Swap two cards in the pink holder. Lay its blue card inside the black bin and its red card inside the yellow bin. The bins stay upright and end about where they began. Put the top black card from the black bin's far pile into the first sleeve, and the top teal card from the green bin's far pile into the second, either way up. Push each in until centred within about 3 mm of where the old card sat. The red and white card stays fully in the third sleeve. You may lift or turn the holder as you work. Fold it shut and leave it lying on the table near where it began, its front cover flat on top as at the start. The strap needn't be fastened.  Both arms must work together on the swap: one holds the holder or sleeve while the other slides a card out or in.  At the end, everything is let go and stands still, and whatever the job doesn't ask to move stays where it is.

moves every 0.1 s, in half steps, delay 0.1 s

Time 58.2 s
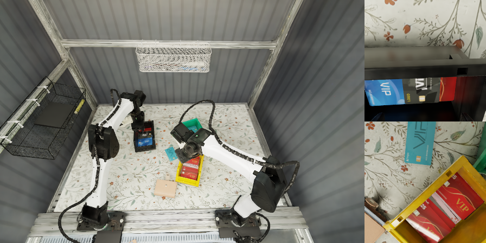C551 R496680341482594528585501553000 L433697395500600507487493599067

R500486506514504507500 L512516499496496502500
R497488510512504507500 L514512503
R497490510510504507500 L516508505500496502500
R498490508510504505500 L518506507
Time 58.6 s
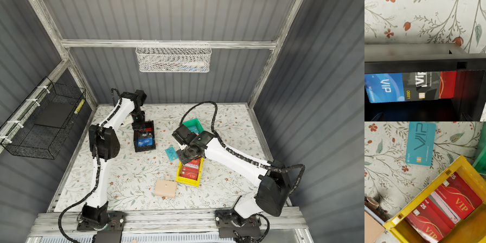C551 R497679340480593530585501553000 L434695395499600507486493599067

R500490508510504505500 L518508503500496502500
R500490506508504504500 L516506505
R500492506506504504500 L512512503
R500494504 L510512503
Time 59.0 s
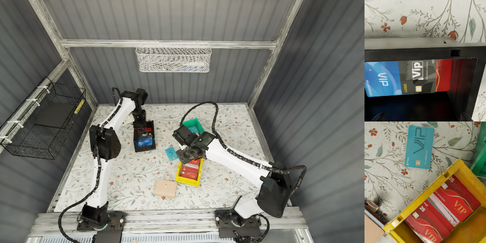C551 R497678340479592533585500553000 L435693396499600510486490599067

L508518500
L508522500
L508522500
L510522501
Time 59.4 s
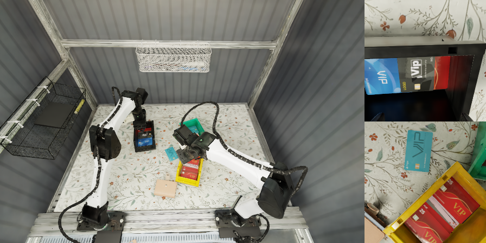C551 R497678341479591534586500552000 L435693396499599510486490598067

L508520500
L506516498
L502506498
hold
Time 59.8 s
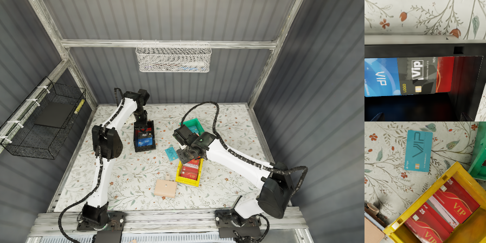C551 R497678341479591534586500551000 L436696396498600508485492599067

hold
hold
L498518498498502500505
L496540494492502500505
L496560492488502497500
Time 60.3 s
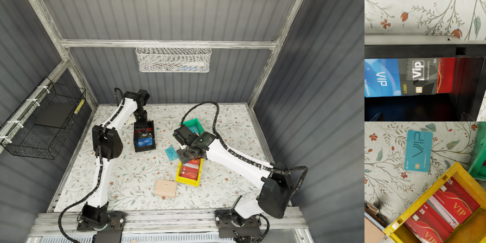C551 R497678341479591534586500551000 L436697395498600507485493599069

L498566496488502497500
L502554498492502496500
L502550502492502496500
L502544504494502494500
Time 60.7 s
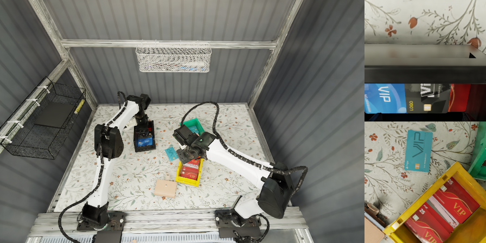C551 R497678341479591534586500551000 L436704394497600501485498599071

L502544508494502494500
L501544510494502494500
L500534508494502496500
L500526508
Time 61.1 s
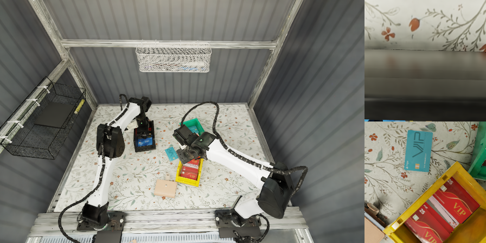C551 R497678341479591534586500551000 L436710394497600497484502599071

L500518508
L500516506502502494500
L500522504
L500524500
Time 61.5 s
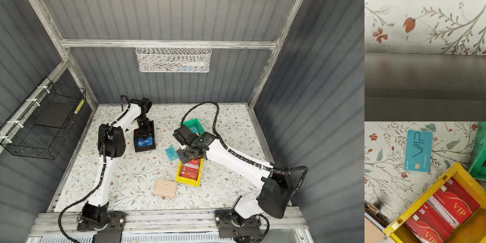C551 R497678341479591534586500551000 L436713394498600497484503599071

L500518504
L500518504
L500518504
L500518504
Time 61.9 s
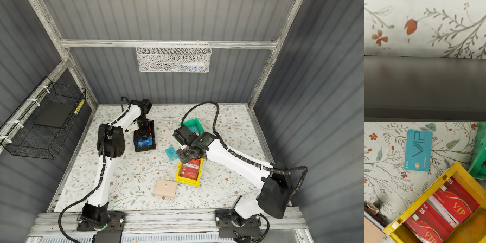C551 R497678341479592534586500551000 L436714394498600497484502599071

L500518504
L500518502
L500518502
L500518502
L500518504
L500518504
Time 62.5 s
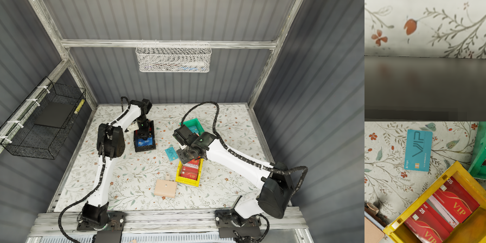C551 R497678341479592534586500551000 L436714394498600498484502599071

L500518502
L500518502
L500520504
L500522504502502496500
L500524504
L500524504
L500524502
L500524502
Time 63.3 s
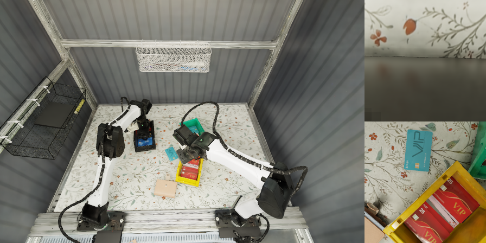C551 R497678341479592534586500551000 L436714394498600499484501599071

L500524502
L500524502
L500524502
L498524502
L500522502
L498524502500502498495
L500524502500502498495
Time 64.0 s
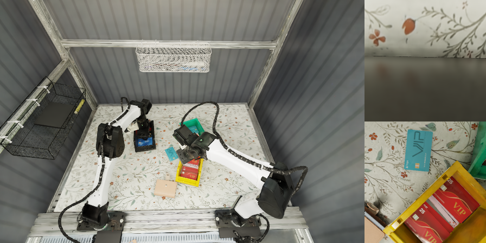C551 R497678341479592534586500552000 L436714394498600499484501599070

L500524500500502498495
L498522498498502498495
L498522498498502498495
L498524500498502498495
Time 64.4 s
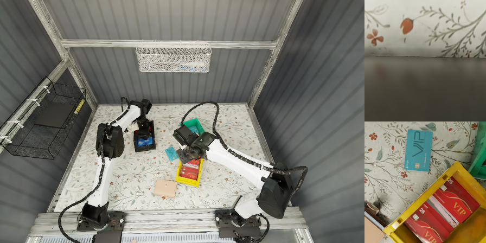C551 R497678341479592534586500552000 L436714394498600500484500599063

L498522500498502498495
L498522498498502498495
L498522500498502498495
L498524500498502498495
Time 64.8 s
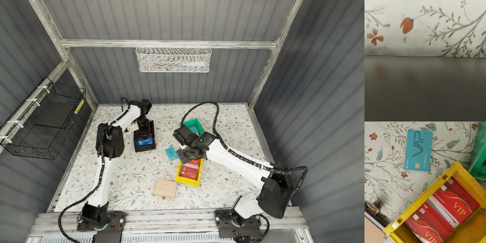C551 R497678341479592534586500552000 L437714394499600500484500599057

L498522500498502498495
L498522500498502498495
L498522500498502498495
L498522500498502498495
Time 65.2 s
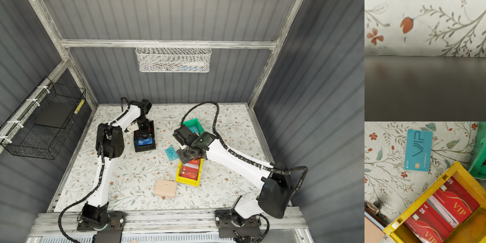C551 R497678341479592534586500552000 L437714394499600500485500599053

L498522500498502498495
L498522500498502498508
L498522500
L498522500
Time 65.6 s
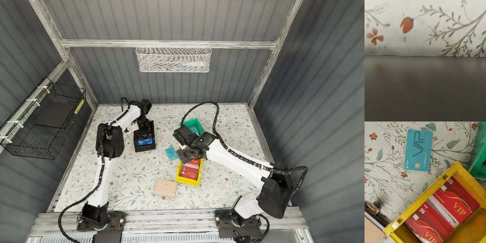C551 R497678341479592534586500552000 L437714394499600500485500599053

L498522500
L498522500
L498522500
L498522500
L498522500
L498514500
L500506500
L500498500
L502492500
L504478498
L506466496
L506456492
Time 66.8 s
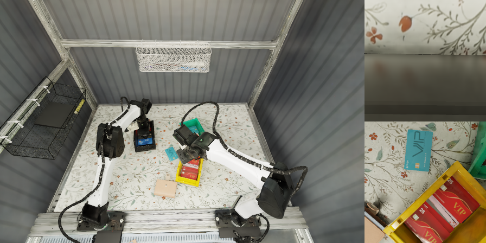C551 R497678341479592534586500552000 L437713395499600500485500599053

L507452488
L505434482500500500500
L503418478504500500500
L501402474508500500500
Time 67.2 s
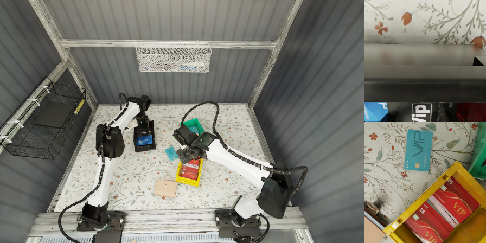C551 R497678341479592534586500552000 L437707395499600500485499599053

L501378476514500501500
L494380458516508501500
L488400437514516501500
L484434427506532500500
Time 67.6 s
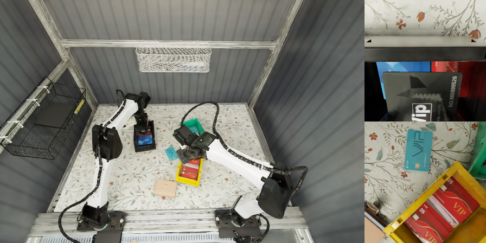C551 R497678341479592534586500552000 L437696390498600502486498599053

L487456441506546500500
L491472451508554498500
L491480445506560498500
L493474442506562496500
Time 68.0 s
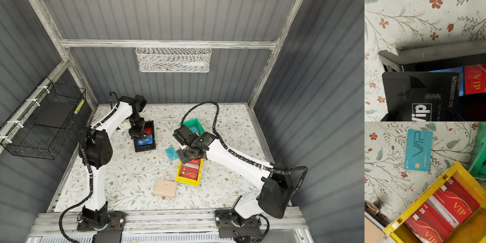C551 R497678341479592534586500552000 L433693377497600499504501600053

L495466444510564495500
L497468442508564494500
L496472438508564494500
L498474438506564494500
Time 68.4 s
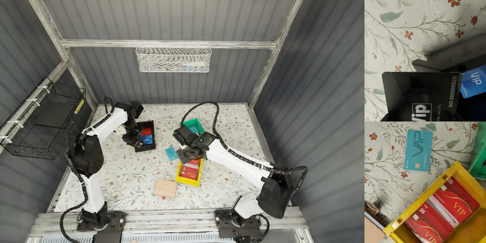C551 R497678341479592534586500552000 L430692366497600498532503595053

L496478436504564494500
L497480440504564494500
L495484442504564494500
L497498444504562494500
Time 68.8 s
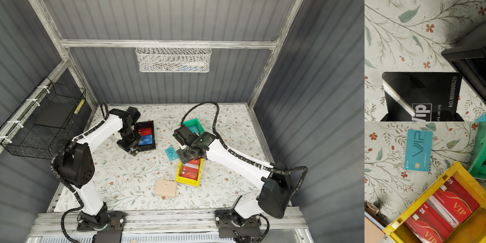C551 R497678341479592534586500552000 L428691355497600496558504582053

L497508446504560494500
L500534458506548494500
L503554474506534492500
L507562490508524492500
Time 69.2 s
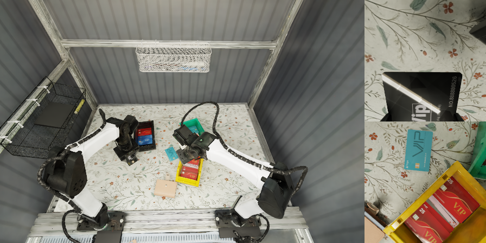C551 R497678341479592534586500552000 L426696345497600493576507565053

L510548503512518493500
L513538513515512491500
L513532517514508493500
L513528517512506493500
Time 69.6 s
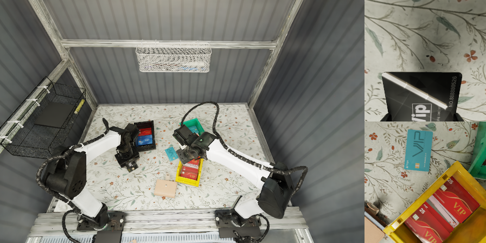C551 R497678341479592534586500552000 L426706342497600493580506559053

L511520515510506495500
L509520513506506494500
L509518511504504494500
L508520506504504496500
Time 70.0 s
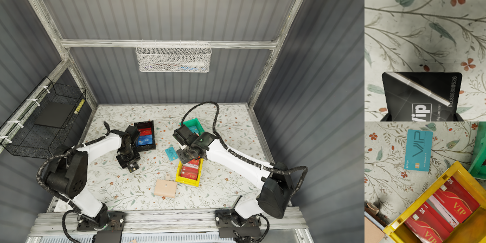C551 R497678341479592534586500552000 L426710343498600496581504558053

L508518504504504496500
L508518504504504496500
L508518506504504496500
L508514506504504496500
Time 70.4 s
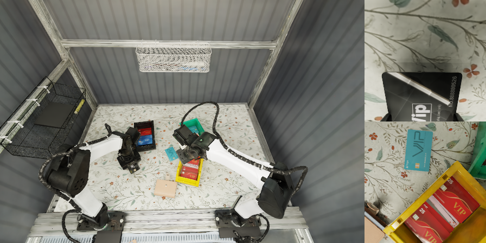C551 R497678341479592534586500552000 L426713343498600497581504558053

L508508504504504496500
L508502504
L506500504
L506500502
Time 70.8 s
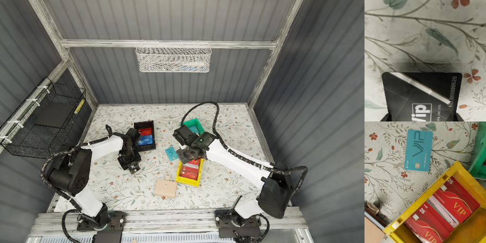C551 R497678341479592534586500552000 L426714343498600497581503558053

L506500502
L506498500
L504498502
L504496500
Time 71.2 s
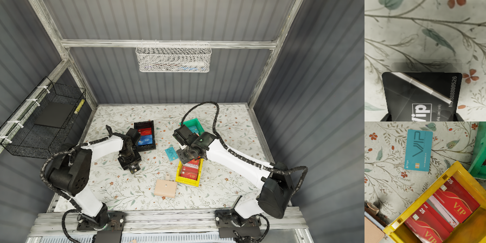C551 R497678341479592534586500552000 L427714343499600498582502557053

hold
hold
hold
hold
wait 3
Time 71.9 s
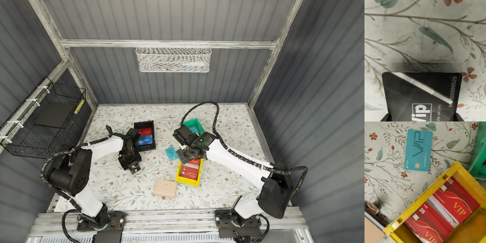C551 R497678341479592534586500552000 L427714343500600498582501557053

hold
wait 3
L498508500
L498514500
L498514500
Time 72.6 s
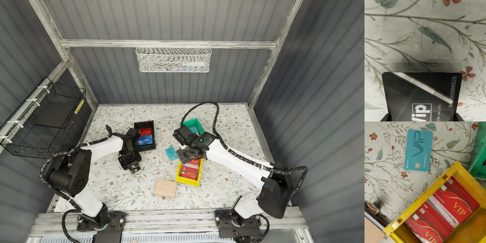C551 R497678341479592534586500552000 L427714343500600498582501557053

L500516502
L502518504
L500520504
L500522504
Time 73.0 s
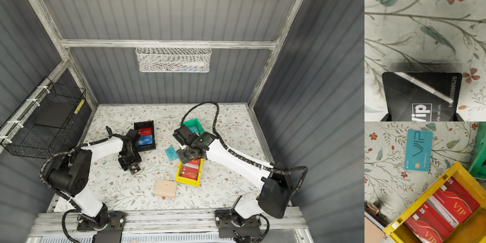C551 R497678341479592534586500552000 L427715343500600499582501557053

L500520504
L500518502
L500516502
L498516500
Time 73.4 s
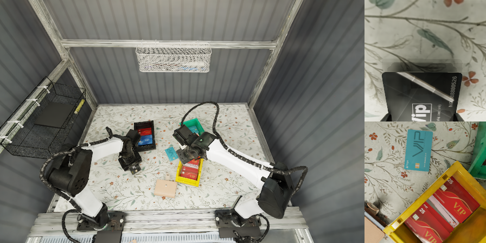C551 R497678341479592534586500552000 L427716343500600500582500557053

L498516500
L498514498
L498512498
L498506500
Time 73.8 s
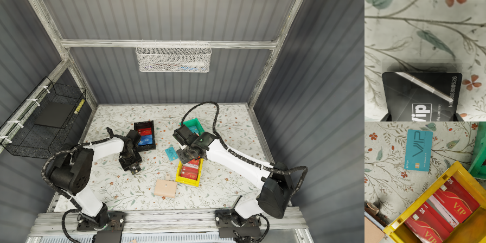C551 R497678341479592534586500552000 L427717343500600499582501557053

hold
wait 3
L500504500
L500510500
L500510500
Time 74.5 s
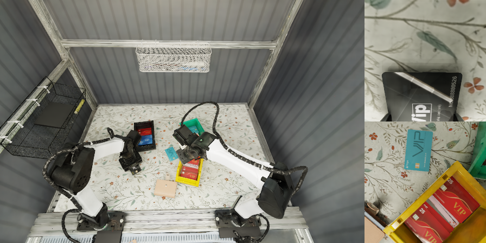C551 R497678341479592534586500552000 L427718343500600499582501557053

L500508500
L500506498
L500506500
L498506500
L498506498
L500506498
L500506498
R481512485496486494540 L500506500498500500514
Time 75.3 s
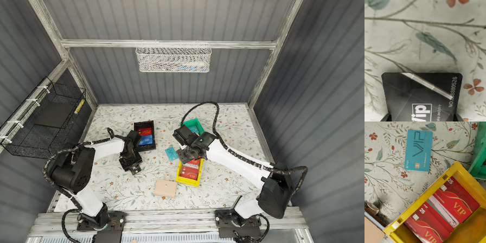C551 R497678341479592534586500552000 L427718343500600499582501557053

R464524470493472488540 L498506498498498500513
R444538455489458481540 L500506500498498500508
R437546452485454479540 L502506500
R440542457485452479540 L502484500
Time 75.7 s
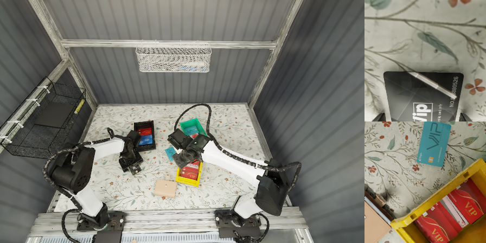C551 R491682336480594528578498562056 L427718343500600498582501557065

R446534459485452479531 L502464500
R448532459485450479515 L494438498500498498460
R448534457485450477506 L484416497504496496460
R454536457485452479500 L465406490511490491461
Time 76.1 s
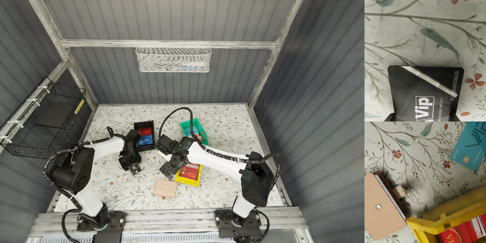C551 R483687329484597518561495579096 L427716343499600497582502557037

R462534460485456479500 L447406483513486487482
R472528466487464481500 L445422477509488488491
R468528466487464481500 L444436467507490488500
R466530462487466481500 L450446461503492488500
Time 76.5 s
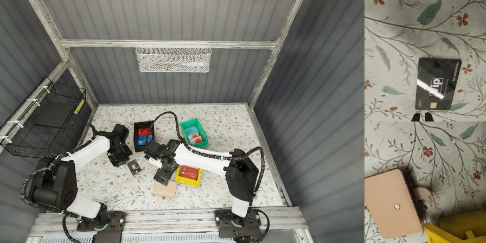C551 R476692324489599510543495590096 L419703343505600506577492564007

R468532462487466483500 L452448463505492488500
R480528469489474485500 L470458472503496490500
R487524475489480487500 L477464477502498492500
R489518479491482487500 L481470479502500492500
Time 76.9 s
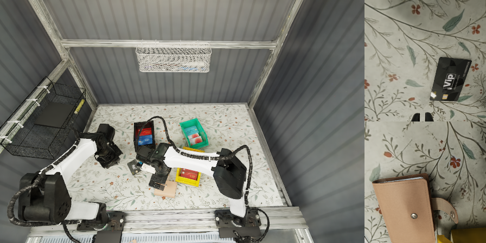C551 R470695320494600505530497595096 L411696340509599509572487568007

R487518481491482487500 L479466483504498494500
R489518481491484487500 L481464487506498494500
R493518482491486489500 L487466489506500494500
R497518484493488490500 L488468491506500494500
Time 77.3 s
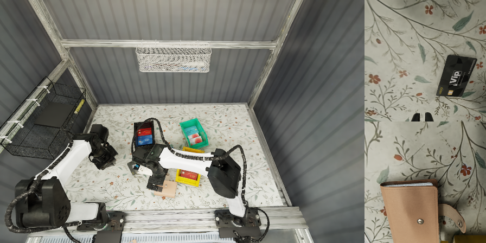C551 R468696318496600503523498597096 L408694337512599509570486570007

R497518484493488490500 L490468495508500494500
R495518484493488490500 L490466497510498497500
R495518484493490490500 L488464497510498497500
R499516486493492490500 L492468500508500496500
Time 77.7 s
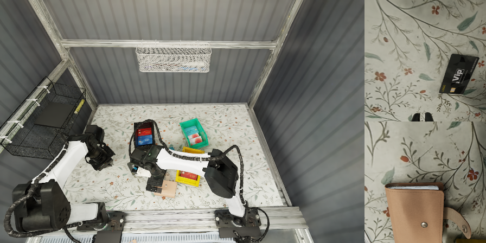C551 R466697317497600502519498598096 L406693336514599509569484571007

R503512490492494492500 L496472502508500498500
R504512492494496492500 L500474504508502498500
R504512492494496494500 L502474506508502498500
R504512492494496494500 L502474506508502498500
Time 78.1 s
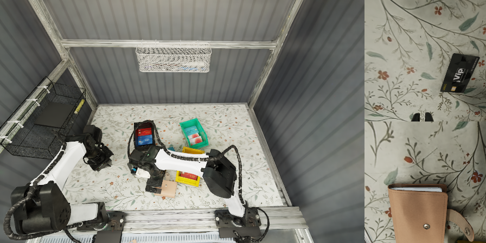C551 R466698316499600501517499599096 L405692335514599509568483571007

R502510492494496494500 L500474506508500498500
R502506494496498496500 L500478506508500500500
L500488502
hold
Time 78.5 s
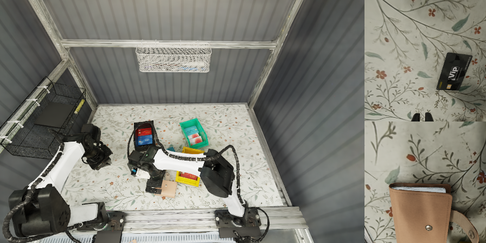C551 R466699315501600499516501599096 L405689336515598513568481570007

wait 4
R498526500
R498548500
R498552500
R498560500500502500500
